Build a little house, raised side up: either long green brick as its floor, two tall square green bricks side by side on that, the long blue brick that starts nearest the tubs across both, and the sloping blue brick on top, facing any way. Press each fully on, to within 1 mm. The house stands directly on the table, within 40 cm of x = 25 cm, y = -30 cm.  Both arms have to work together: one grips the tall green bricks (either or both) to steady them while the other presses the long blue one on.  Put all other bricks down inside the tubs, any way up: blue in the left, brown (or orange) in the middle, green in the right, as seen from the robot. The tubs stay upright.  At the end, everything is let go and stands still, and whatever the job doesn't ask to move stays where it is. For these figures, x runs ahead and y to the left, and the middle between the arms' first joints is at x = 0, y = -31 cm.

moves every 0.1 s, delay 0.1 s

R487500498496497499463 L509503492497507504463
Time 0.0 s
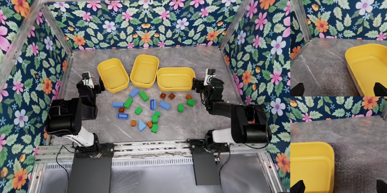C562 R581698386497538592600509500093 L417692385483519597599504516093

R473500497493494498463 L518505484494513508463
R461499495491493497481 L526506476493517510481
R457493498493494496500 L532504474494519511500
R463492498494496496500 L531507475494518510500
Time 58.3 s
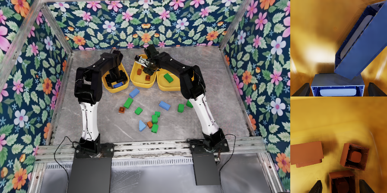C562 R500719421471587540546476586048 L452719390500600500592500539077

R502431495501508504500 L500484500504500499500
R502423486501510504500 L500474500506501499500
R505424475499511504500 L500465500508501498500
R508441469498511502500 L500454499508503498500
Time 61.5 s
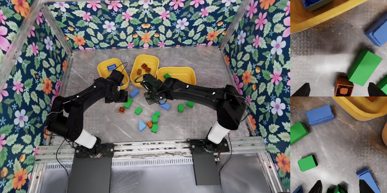C562 R505698354479591535589503546048 L458710356507598520600493500077

R516505459496519502500 L506501494511510500500
R518507462496520502500 L506501495511510500500
R519511466496520501500 L506501496511510500500
R517513470496519501500 L506501495511510500500
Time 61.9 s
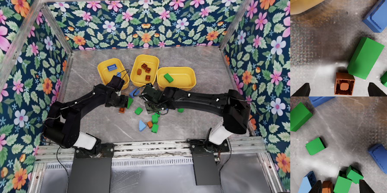C562 R506701341480593532594509533048 L459713351508597523599493492077

R516516477496519501500 L506500496511510500500
R516517482496518501500 L506499498511510500500
R513512489498515501500 L505497501510508500500
R510511493499512500500 L505497502510508500500
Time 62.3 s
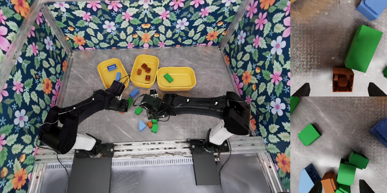C562 R508706334484594529598512518048 L460715347510596526599494484077

R509512494500509499500 L505497502509507500500
R510515494500507497500 L504498501509507500500
R512516494499505496500 L504497502508506500500
R512516496499504494500 L504497502508506500500
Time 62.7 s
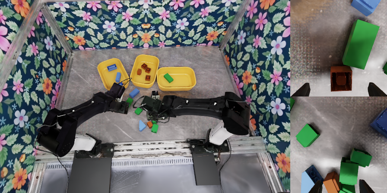C562 R508708333483594528598515510048 L460716346511595528598494480077

R512515496500503494500 L504497502509506500500
R512515496500502493500 L504498501509506500500
R511515497500502493500 L504498501508506500500
R512512497500501494500 L504496504508505500500
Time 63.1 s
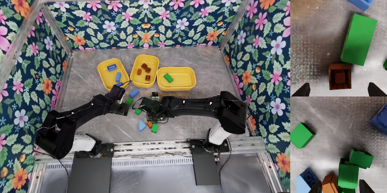C562 R508711333486595527599513507048 L460716344512595530597495476077

R511509497500501494500 L504495505507504500500
R511505497501501496500 L503495506507504499500
R511504497501501496500 L503495506507503499500
R511504497501501496500 L503495505507503499500
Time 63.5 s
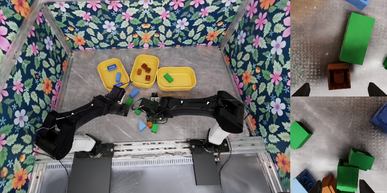C562 R508712332487596527599511507048 L461717344512594530596496474077

R511504497501501496500 L503495505506503499500
R511504497501501496500 L502496505505502500500
R510503497501501496500 L502497504504501500500
R507500499501500497500 L501499502
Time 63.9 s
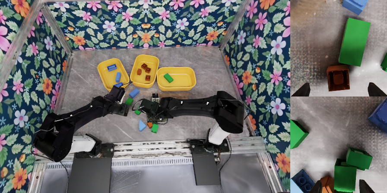C562 R509714332489596527599509506048 L461716345514593534596496472077

R504499500
R503499500
hold
hold
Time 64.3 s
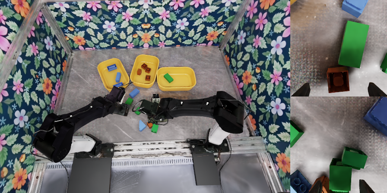C562 R511714332491596528600507506048 L461715346514592536596497472077

R499498500
R499497500
R499497500
R498498500
R498498500
hold
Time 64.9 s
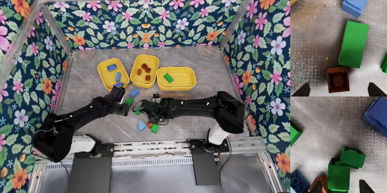C562 R511714332492596528600507506048 L461715346514592536596497472077

hold
R498507502499501498508 L500501499499500500479
R497514503498501496508 L500501499499500500479
R496520504497502495500 L500505500498498501488
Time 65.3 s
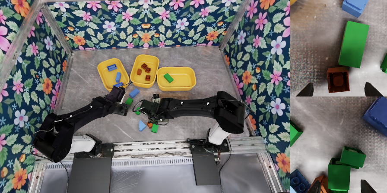C562 R511714332492596528600507506052 L461715346514592536596497472068

R496524504497502494500 L500509501496496502500
R496518505498502496500 L500510501496496502500
R495510505 L500511503495494502500
R494504506 L502508505497494502500
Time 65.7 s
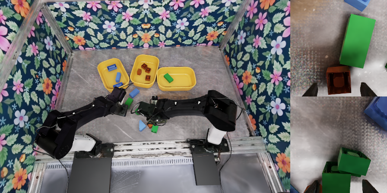C562 R512720331498597525600500506056 L461718345511594532596498474056

R494503505 L503507507497494502500
R494503505 L504503508498495501500
R496504503 L503502509499496500500
R498503502 L503503508499497501500
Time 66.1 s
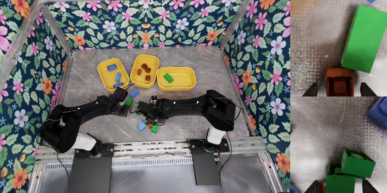C562 R510720332498597525600501506056 L461721344508596528597499477056

R500501501 L502506508498497501500
L502504508498498501500
L503501508
L503498508
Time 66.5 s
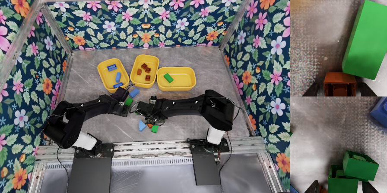C562 R510720332498597525600501505056 L461724345506597525598500478056

L503498507
L503498507
L502498507
L502498505
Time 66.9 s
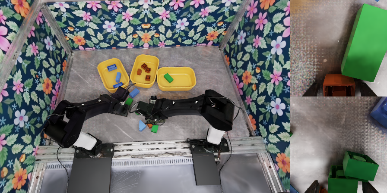C562 R510720332498597525600501505056 L461724345506597525598500478056

L501499503
hold
hold
hold
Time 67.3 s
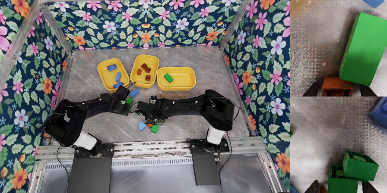C562 R510720332498597525600501505056 L462723346506596526598499479056

hold
R501501500500500499460 L499500500500499500460
R500501500500500499460 L499500500500499500460
R501501500500500499463 L499500500500500500463
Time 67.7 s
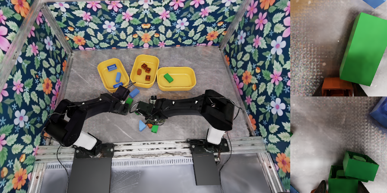C562 R510720332498597525600501505035 L462723346506596526598499479034

R501501500500500499470 L499500500500500500470
R502501500500500500470 L500500500500500500470
R502501500500500500470 L500500499500500500470
R501490500501499503490 L500485500506501497490
R501480500503498506490 L501471501511501494490
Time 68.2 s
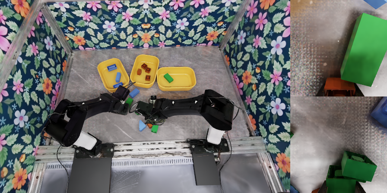C562 R510720332498597525600501505031 L462723347506596526598499480031

R503465502504498507490 L505453507513503494490
R506452504504497509490 L506446511510505497490
R510454510503497506490 L511458519505506501490
R513460515502497503490 L515469527504506502490
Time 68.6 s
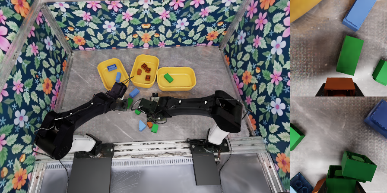C562 R510712334492596528600507505031 L464709351513591539597495478031

R513465517501497501490 L516481529502506503490
R509475510500496501490 L509493518500505504490
R510479511500496502490 L511495522501505503490
R511482515500496503490 L514496527503505502490
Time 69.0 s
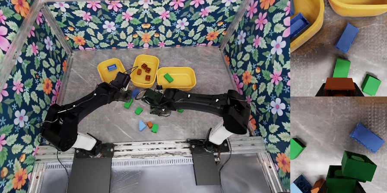C562 R515704340493595530600506504031 L469702360514590541596496474031

R513481521500496503490 L519497536504506502490
R513482524501496504490 L522496541505506501490
R511483524501495504490 L523494543507506500490
R510486522501494505490 L523493542507506500490
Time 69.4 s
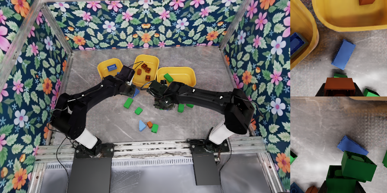C562 R521702347495596529600505502031 L474702370514590541595499470031

R510486523501494505490 L524493541507506500490
R509487525502494505490 L524493542507507500490
R506486524503494506490 L522494539507506500490
R505486525503494506490 L521494539507506500490
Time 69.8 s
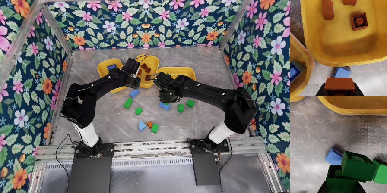C562 R528701355496596527600504502031 L481702383516588544594501466031

R505487527503493506490 L522494540507507500490
R503488525503494505490 L520494536507506500490
R504490526503494505490 L521494536507507500490
R504493527502494504490 L522495537507507500490
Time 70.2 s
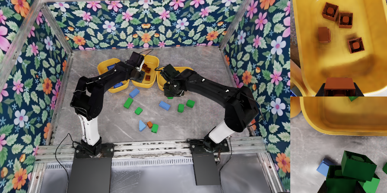C562 R533699363494596528600505502031 L487701395517586547592503462031

R502494524502494504490 L519495532506506500490
R504493526503494504490 L520496533506507500490
R505493527503494504490 L520496534506507500490
R501493523503495505490 L517496528505506500490
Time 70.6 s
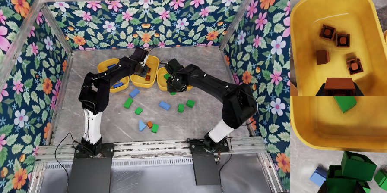C562 R538699370495596527600505503031 L493700406519584551590505458031

R503493526503495505490 L518497528504507500490
R504493527503494505490 L519498528504508501490
R506493531503494504490 L523498535505509500490
R509494533503495504490 L522501534505509501490
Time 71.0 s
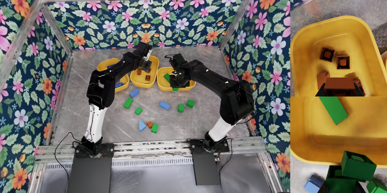C562 R543699377494596527600505504031 L498699417521581555589508454031

R507496530503495504490 L521505531505509501490
R507497528503495504490 L520507529505509501490
R506500526503494504490 L518512524505510501490
R504503526504494504490 L517516521505510501490
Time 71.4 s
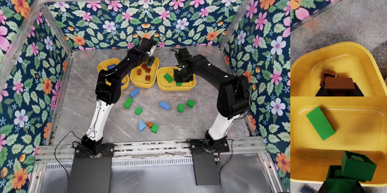C562 R549700385494596527600505503031 L504701428524577559586512450031

R500508523504495504490 L512517513504509500490
R496511520504495504490 L510515509505508499490
R493513516505495504490 L508510506506508498490
R491515512505495504490 L508510505507507498490
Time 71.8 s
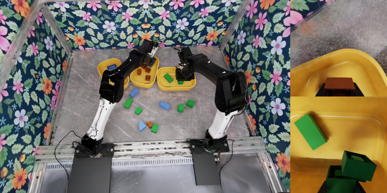C562 R552705390495596526600505504031 L505707432525577558582515445031

R492517508504496504490 L508510504507507498490
R492520505502497504490 L508505505508507497490
R492515505501497504490 L508498506508506497490
R492512505501497503490 L508496506507506497490
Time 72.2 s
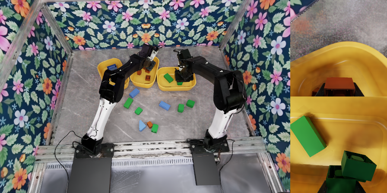C562 R551710391494596527600505505031 L505715431526577559580517442031

R493510504501497503490 L508495507506505497490
R493510503500497503490 L507499505504504497490
R494509502500497503490 L506501503503504497490
R494508502500497503490 L506505502502504498490
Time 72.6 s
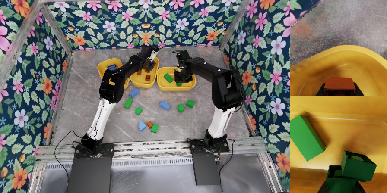C562 R551713392494596526600505505031 L506714433528574561579519441031

R493508502500497503490 L505509501501503498490
R493508502500497503490 L505512500500503499490
R493509502499497503490 L505515500500503499490
R493506502500497503490 L505514500500503499490
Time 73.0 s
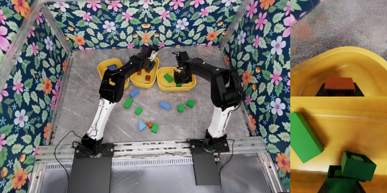C562 R551715392495597525600504505031 L506715433528574561578519441031

R493503503501497503490 L505509501501503499490
R493499504502497504490 L505505501501503498490
R493498504502497504490 L505503501501503498490
R493498504502497504490 L506503501501503498490
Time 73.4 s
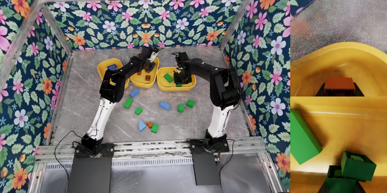C562 R551717391495597523600504505031 L506717433528575560578518440031

R493498504502498504490 L505503501501503498490
R494499504502498503490 L504503501501503498490
R496499502502499502490 L503502501
R498500501 L501502500
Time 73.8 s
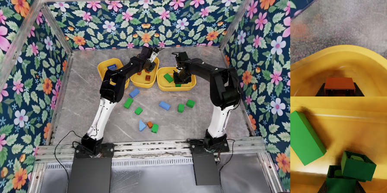C562 R550716392492597524600506507031 L507718433530574560577518439031

L500502499
R500501498 L500502499
R500501497
R500500498
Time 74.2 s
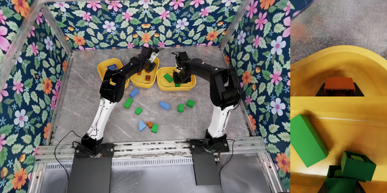C562 R550717393491596525599507508031 L507718433531574560577517438031

hold
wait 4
R501499499500500500518 L500500500500499501515
R501499499500500500518 L500499500500499501515
R501498499500500500516 L500485500502499500514
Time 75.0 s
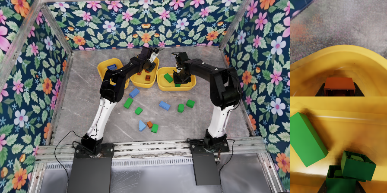C562 R550717393492597525599507507040 L507718433531574560577517438038

L500471500504499499500
R500494500 L500456498504503499500
R500490500502500501500 L500442497505507500500
R500487500 L500429496505510501500
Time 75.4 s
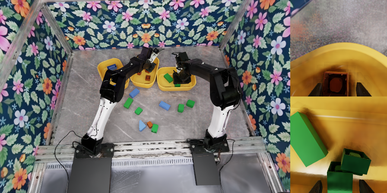C562 R550717392492597524599507507048 L507719432531575558576518437045

R500481500505500501500 L501418491506513501500
R500483500504500501500 L501429493506510499500
R500481500504500501500 L500435483505511501500
R500485501504500501500 L500449484504510501500
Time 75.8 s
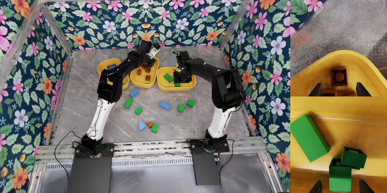C562 R550714392491596527599507508048 L507707431534575557570520431045

R500479500503501501500 L499457480503509501500
R501472500 L499461478502509500500
R501464498502502501500 L499467476502508500500
R500457499502503501500 L500469475502508500500
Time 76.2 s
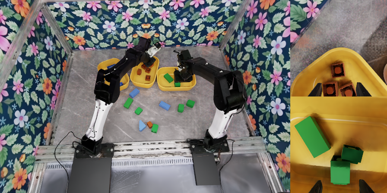C562 R550709391490595528599508508048 L506699427537575555563523426045

R499454494503504501500 L501473475503508500500
R500457488502504501500 L502474476503508500500
R500470480501504500500 L503474477504508499500
R499480477501504500500 L505473477505509499500
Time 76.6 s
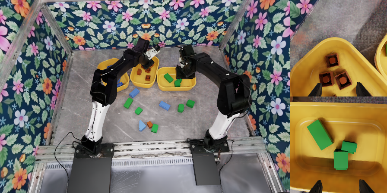C562 R550698389490595530599509505048 L504698420537578551558523422045

R498492477501504500500 L506473474505510499500
R500502475500504500500 L508473473505510498500
R501507477500505500500 L508475465505513499500
R500507481501505500500 L507477458505515500500
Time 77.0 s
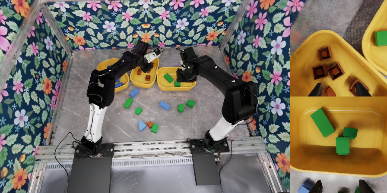C562 R550696381490595530599510503048 L504698413539579547552523418045

R499504488503504500500 L506478452505517500500
R498503492504504500500 L507478451506519500500
R498502495505504500500 L507478454506518500500
R499503494504504500500 L507480455506519500500
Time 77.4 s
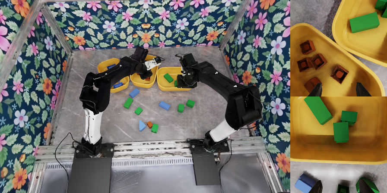C562 R551698375491595529600509501048 L503699401541581541541524412045

R499503494504504501500 L506483453505519501500
R499502496504504501500 L505485456504518501500
R498502495504504501500 L504486454504519501500
R498502495504503500500 L503488452503520502500
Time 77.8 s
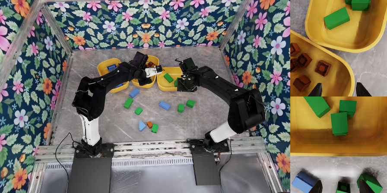C562 R551701370492595530600510498048 L504698387545582535523527407045

R498502496504503500500 L502490455502518502500
R499503495504503500500 L502490453502519502500
R499503495504504500500 L500493449501520503500
R499502496504504500500 L499494454500517503500
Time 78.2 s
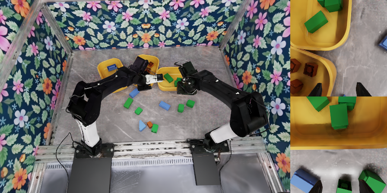C562 R551703367492595530599510497048 L504698375547583529506530405045

R499502496504504500500 L499494453500519504500
R499503495504504501500 L498495451500520504500
R499503497503503500500 L497497457499517503500
R499503496503504500500 L497497453499519504500
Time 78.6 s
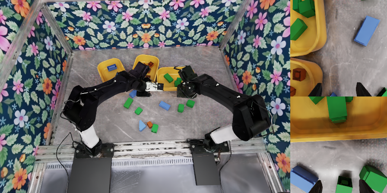C562 R551705363492595531599510495048 L505698363547586521488530405045

R498503496504504500500 L496497452499520505500
R499505492504504500500 L495499445499523506500
R499505492504504500500 L494499443498525507500
R499504494504505501500 L493500445498525507500
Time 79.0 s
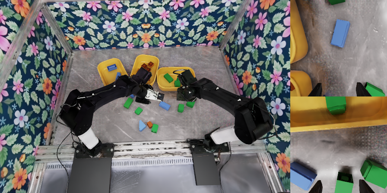C562 R551707359493595532599510493048 L505698352545588513469529410045

R499504495504505501500 L492502447498525507500
R500504495504505500500 L490506449498525508500
R499504495503505500500 L490507451498525508500
R499504495503505500500 L490510456498525508500
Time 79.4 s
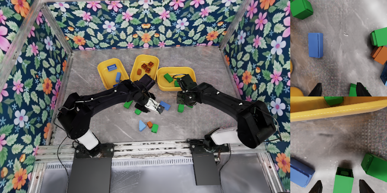C562 R551709355493594532599510490048 L505700339540592503446526420045

R500504496503505500500 L489512459498525508500
R500504495504505500500 L489517465497525509500
R500503496504505500500 L489520470497524509500
R500501499504505500500 L489518477497518508500
